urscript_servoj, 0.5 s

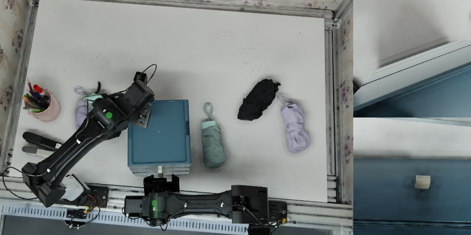R joints 94 101 74 -63 35 -92, 72 19 105, 58 4 -81, -10 99 -2, 57. L joints -41 85 90 -73 -5 -29, 254 99 236, 34 -18 -92, -22 -97 11, 3. Camera -83 -37 1455, 26 2 -97, 8 -100 0
servoj([1.6369, 1.7699, 1.2949, -1.0949, 0.6095, -1.6105]) # right
rq_move(92) # right
servoj([-0.7219, 1.4898, 1.5711, -1.2668, -0.0803, -0.5058]) # left
rq_move(246) # left

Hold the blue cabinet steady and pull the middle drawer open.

servoj([1.5912, 1.7697, 1.3114, -1.0599, 0.5985, -1.6789]) # right
rq_move(106) # right
servoj([-0.7180, 1.5238, 1.5362, -1.2979, 0.0093, -0.5055]) # left
rq_move(249) # left
